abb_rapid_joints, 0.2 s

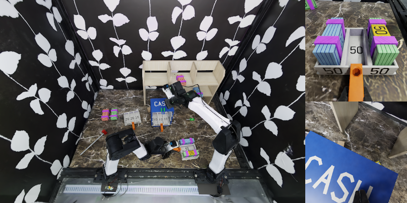R joints 33 105 101 -49 1 1, 409 -48 221, 52 31 -80, 52 -86 0, 2. L joints -63 110 32 51 16 10, 152 -97 27, 14 -89 -43, -99 -15 -1, 16. Camera -134 55 883, 64 0 -77, 1 -100 1
T_ROB_R: MoveAbsJ [33.5,104.8,101.1,-49.0,1.0,0.6], vmax, fine, tool0;
T_ROB_R: g_MoveTo 1.9;
T_ROB_L: MoveAbsJ [-63.5,109.8,31.6,51.4,16.3,9.7], vmax, fine, tool0;
T_ROB_L: g_MoveTo 15.8;

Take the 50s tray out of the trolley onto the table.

T_ROB_R: MoveAbsJ [33.4,105.6,101.7,-50.4,0.9,0.7], vmax, fine, tool0;
T_ROB_R: g_MoveTo 2.1;
T_ROB_L: MoveAbsJ [-63.3,113.2,31.2,58.3,24.3,12.2], vmax, fine, tool0;
T_ROB_L: g_MoveTo 0.0;
